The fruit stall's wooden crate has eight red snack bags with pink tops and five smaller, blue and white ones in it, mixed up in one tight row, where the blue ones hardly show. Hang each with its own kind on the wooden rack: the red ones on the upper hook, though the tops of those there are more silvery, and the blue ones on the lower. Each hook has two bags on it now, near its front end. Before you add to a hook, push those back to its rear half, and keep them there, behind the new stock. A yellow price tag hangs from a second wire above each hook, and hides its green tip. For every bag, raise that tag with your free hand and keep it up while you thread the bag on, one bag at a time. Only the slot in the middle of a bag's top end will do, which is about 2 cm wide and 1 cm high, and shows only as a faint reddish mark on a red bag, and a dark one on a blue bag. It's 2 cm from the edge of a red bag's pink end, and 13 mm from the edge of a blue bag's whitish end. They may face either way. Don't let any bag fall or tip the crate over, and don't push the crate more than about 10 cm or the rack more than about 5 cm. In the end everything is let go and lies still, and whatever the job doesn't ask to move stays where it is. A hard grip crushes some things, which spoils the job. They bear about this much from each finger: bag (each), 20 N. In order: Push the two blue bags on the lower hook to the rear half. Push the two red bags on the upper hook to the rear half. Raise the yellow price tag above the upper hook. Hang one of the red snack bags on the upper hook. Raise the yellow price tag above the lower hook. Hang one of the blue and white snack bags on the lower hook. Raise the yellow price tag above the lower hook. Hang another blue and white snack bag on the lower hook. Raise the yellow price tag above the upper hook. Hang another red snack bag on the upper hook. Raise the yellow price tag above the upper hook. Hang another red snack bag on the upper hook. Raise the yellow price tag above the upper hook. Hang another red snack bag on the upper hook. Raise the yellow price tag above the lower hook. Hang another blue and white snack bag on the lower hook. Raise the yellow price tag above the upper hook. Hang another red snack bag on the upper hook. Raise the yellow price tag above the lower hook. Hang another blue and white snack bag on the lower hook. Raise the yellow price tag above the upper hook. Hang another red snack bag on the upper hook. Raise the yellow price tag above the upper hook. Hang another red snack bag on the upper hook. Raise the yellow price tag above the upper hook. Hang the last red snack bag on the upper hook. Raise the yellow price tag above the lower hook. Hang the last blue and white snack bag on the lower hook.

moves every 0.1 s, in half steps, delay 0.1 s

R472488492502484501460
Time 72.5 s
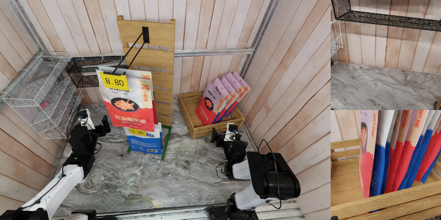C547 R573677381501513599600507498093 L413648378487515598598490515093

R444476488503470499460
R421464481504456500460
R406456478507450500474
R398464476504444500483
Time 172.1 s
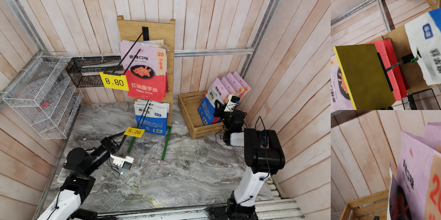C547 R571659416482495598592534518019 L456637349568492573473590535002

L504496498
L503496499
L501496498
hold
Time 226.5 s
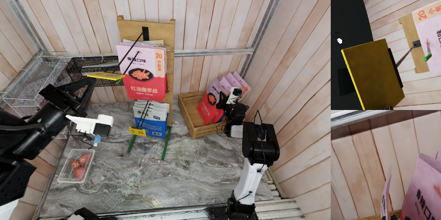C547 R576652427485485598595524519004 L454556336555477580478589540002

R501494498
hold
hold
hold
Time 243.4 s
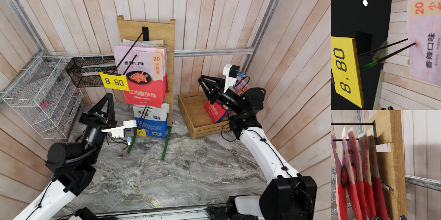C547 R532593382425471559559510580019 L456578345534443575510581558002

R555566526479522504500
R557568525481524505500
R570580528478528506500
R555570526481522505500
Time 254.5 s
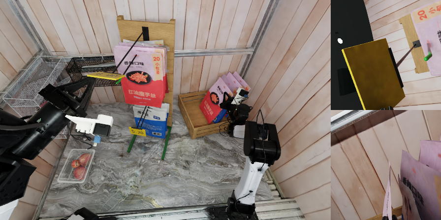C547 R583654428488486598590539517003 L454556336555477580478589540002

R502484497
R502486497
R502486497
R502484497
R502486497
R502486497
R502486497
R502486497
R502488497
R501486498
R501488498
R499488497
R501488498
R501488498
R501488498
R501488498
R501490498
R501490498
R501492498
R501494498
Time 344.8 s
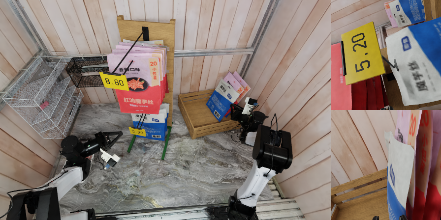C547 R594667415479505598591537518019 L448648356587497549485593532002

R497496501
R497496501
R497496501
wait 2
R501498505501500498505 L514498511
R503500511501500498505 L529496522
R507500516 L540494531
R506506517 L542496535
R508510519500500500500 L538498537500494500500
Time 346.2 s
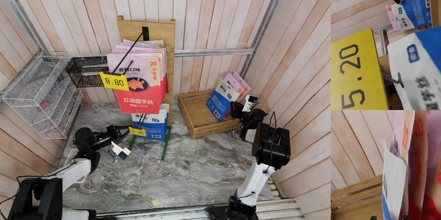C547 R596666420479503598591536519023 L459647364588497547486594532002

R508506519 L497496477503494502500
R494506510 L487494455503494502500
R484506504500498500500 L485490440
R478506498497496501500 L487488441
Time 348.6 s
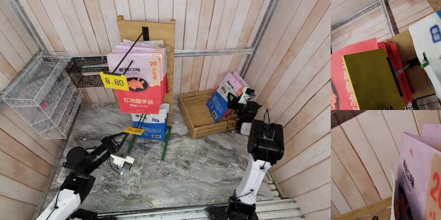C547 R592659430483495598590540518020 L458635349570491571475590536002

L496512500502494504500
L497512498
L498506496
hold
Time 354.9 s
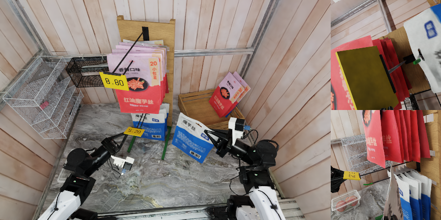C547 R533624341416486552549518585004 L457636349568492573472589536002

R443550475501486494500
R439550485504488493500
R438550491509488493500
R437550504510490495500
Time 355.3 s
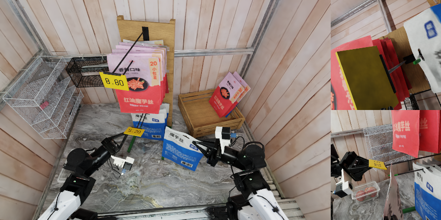C547 R519632333407489536534518592004 L457636349568492573472589536002

R436542510514492497500
R434532512517492499500
R432520515522496502500
R433510518523498504500
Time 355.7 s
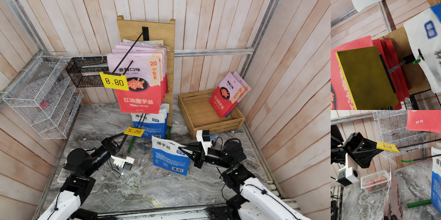C547 R508642335404495528527520594004 L457636349568492573472589536002

R439500517524500507500
R439486524525502508500
R435474531524504510500
R440462534525504513500
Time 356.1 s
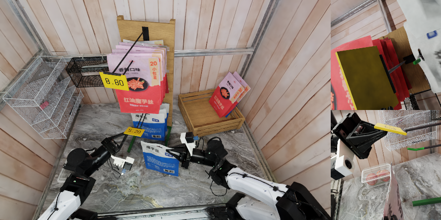C547 R496650337403499524523519595003 L457636349568492573472589536002

R438458537524506514500
R441462537522506513500
R440464534519506511500
R462464524519506511500
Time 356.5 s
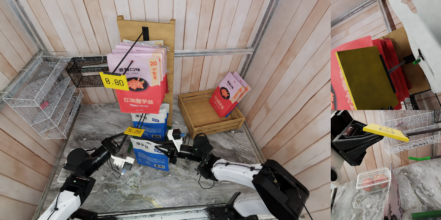C547 R484651342403498523522516596003 L457636349568492573472589536002

R472464520516506512500
R475468518514506511500
R473472519513504510500
R475474518514504508500
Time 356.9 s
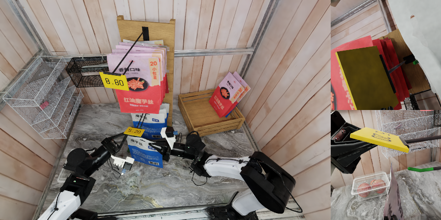C547 R478651345403496524523515596003 L457636349568492573472589536002

R482472515514504508500
R484472511514502508500
R485472510511502509500
R484474511511502509500
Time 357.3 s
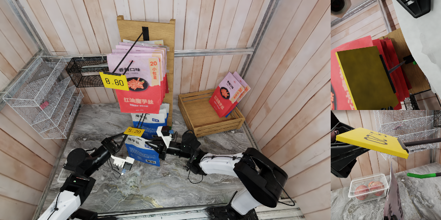C547 R474651347403496525524514596003 L457636349568492573472589536002

R485474510511502509500
R489474507512502507500
R494472506512502507500
R500472504512502507500
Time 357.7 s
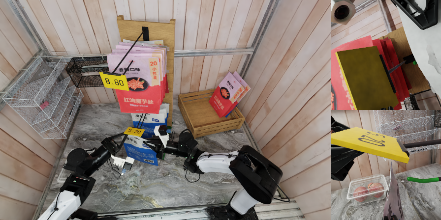C547 R472651348403495524524514596003 L457636349568492573472589536002

R500474504509502508500
R501476503509502508500
R501476503509502508500
R501478503509502505500
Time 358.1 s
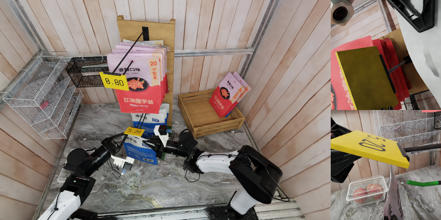C547 R472650348403494525524513596003 L457636349568492573472589536002

R501484503507500504500
R502490501
R500496500
hold
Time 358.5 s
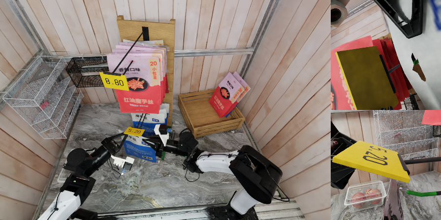C547 R472648348404491525524510597003 L457636349568492573472589536002

hold
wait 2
R497502505
R494502510
R492502514
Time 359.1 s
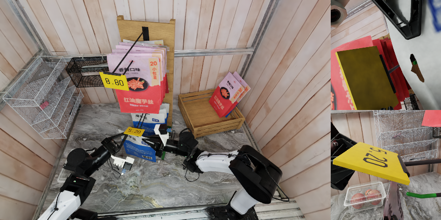C547 R471647349404491525524510597003 L457636349568492573472589536002

R495504509
R499506502
R500506500
R501506498
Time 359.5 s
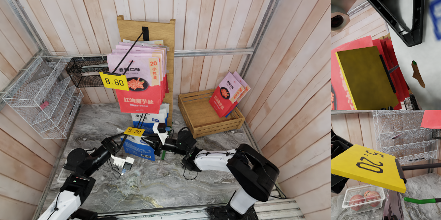C547 R470647350404490525524509597003 L457636349568492573472589536002

R500506500
R501506498
R500506500
R502506501
R502506501
R502504501
hold
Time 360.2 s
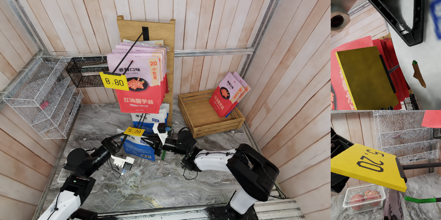C547 R470647350403491524524509597003 L457636349568492573472589536002

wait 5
R504504505498502499500
R507504509
R509504512498504499500
R509504512498504499500
R509502512498504499500
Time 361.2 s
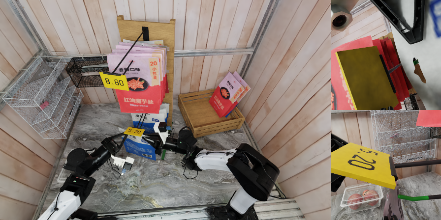C547 R471648351404491526525510596003 L457636349568492573472589536002

R508502510
R510502511500504500500
R510500511500506500500
R510500511
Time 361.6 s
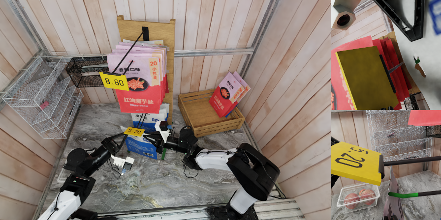C547 R473648354404492528527510596003 L457636349568492573472589536002

R512502512
R513504513500506500500
R512504512
R511506509
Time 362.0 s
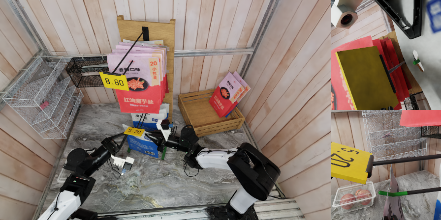C547 R474648356405492530529510595003 L457636349568492573472589536002

R511508509498504499500
R513508510
R509508505
R504508500
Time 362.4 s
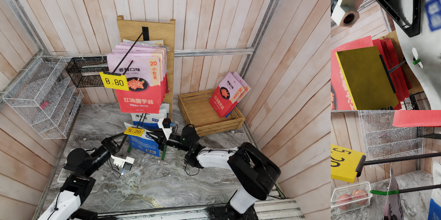C547 R476648357406492532531510594003 L457636349568492573472589536002

R502508497
R502508497
R502508497
R502508497
R502506497
R502504497
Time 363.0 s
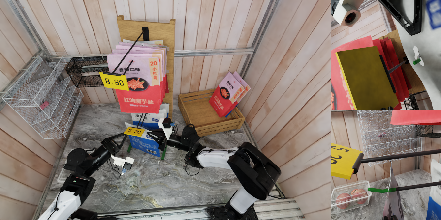C547 R476649358406492532531510594003 L457636349568492573472589536002

hold
hold
R500496500
R500494500
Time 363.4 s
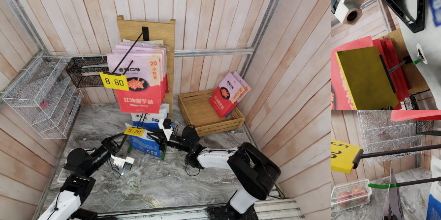C547 R476650357406493532532511594003 L457636349568492573472589536002

R500494500
R500496500
R500496500
hold
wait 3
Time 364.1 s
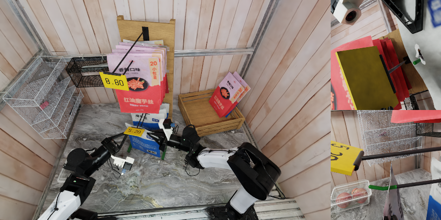C547 R476649357406492532531510594003 L457636349568492573472589536002

R500500523500496500500 L500506504498508499500
R502500548502488501500 L501512505494516499500
R506498571502486501500 L503516507494522499500
R507494581501486503500 L501514505495526497500
R510496576499488502500 L505506503496528495500
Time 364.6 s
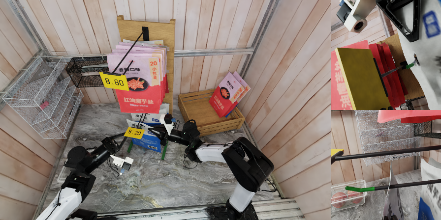C547 R477650366405492530529509595003 L457640350572495569475591533002

R512496573499488502500 L505500499498528496500
R508496549499490502500 L508488495502522497500
R502496524497492501516 L505486499504522498500
R496496502497494501516 L505488503504522498500
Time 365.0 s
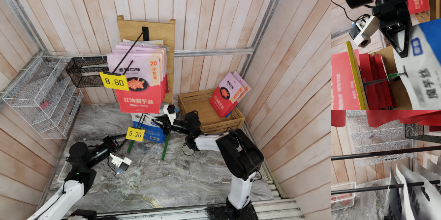C547 R481650378404491528527509596006 L457644351579497561480593531002

R492496498498494499510 L502496515502520497500
R493498500 L503500518499520497500
R523500493 L503500523503516499500
R552500487 L502496527505510499500
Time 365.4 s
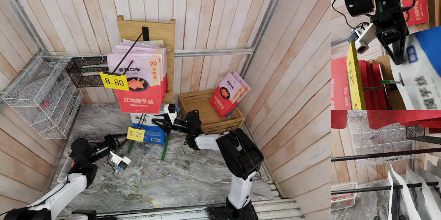C547 R481649378404490526525509596018 L458647354585498553484594530002

R571502479 L501496526507506500500
R587492482497504501500 L494496526505504499500
R589480483500506504500 L488496528
R582480484500506504500 L483496529
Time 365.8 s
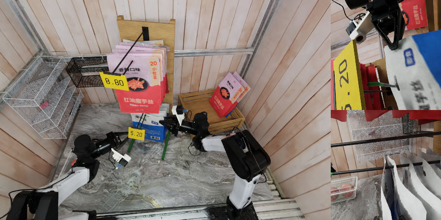C547 R492652377404492528527511596018 L459649357587498550485594531002

R581484497497514505500 L474494520504500500500
R581486509494520506500 L469490509
R584488515494526506500 L463488503
R586488519494528506500 L465486493
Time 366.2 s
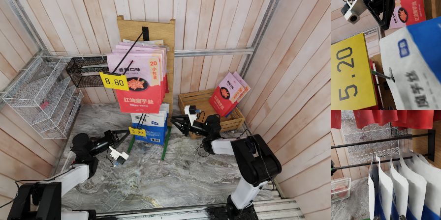C547 R505650378407490536535512593018 L455650360586497550485594531002

R589490523493530508500 L467484485500500500500
R589490527493534508500 L469482477500498500500
R590490528492534509500 L475472468500492496500
R590490528492536509500 L480472467497486493500
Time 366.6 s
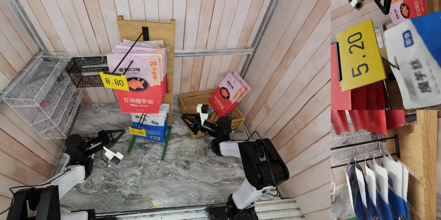C547 R519650382414489550548516586018 L450646358586495552484592535002

R592490529492536509500 L482470468495482490500
R592492529491536507500 L481460473494474487500
R592492529491536507500 L480458479490466485500
R592494529490536508500 L480456483490462482500
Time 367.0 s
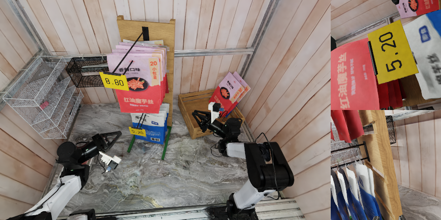C547 R533648387424487564562519576018 L449638351582490557485591538002

R592502529488536509500 L482458487488462481500
R594506530485536510500 L482464491485462479500
R594508530485536510500 L481468496483462478500
R595504529487536511500 L485454502487468476500
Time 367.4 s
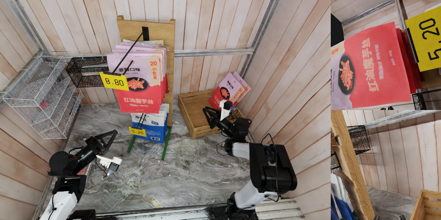C547 R548648392437487577573522564018 L448627345572482567486591539002

R594502530488536509500 L489440507491472472500
R595498531488536509500 L490418508499476471500
R594496533490536508500 L495414509501478471500
R593492535490536508500 L494406506504480470500
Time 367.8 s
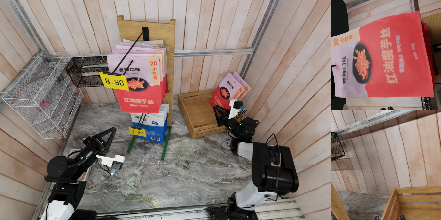C547 R562648396451489587582528550018 L450618342563474573494592539002

R593496535490536508500 L496400502507482469500
R571502529490528508500 L490424505505484475500
R574508528488530509500 L489428510506484478500
R581514532488532509500 L493428512508482479500
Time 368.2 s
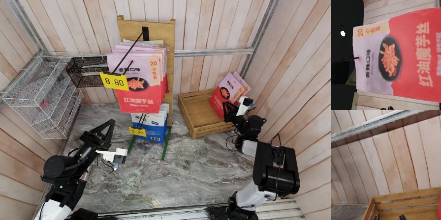C547 R574646400465488593588530537018 L452605341557463574504590543002

R597514537487536511500 L500412507512484477500
R604520541488538512500 L500402504518480478500
R601524542491538511500 L494400506520476479500
R589528539491534511500 L490410508519474484500
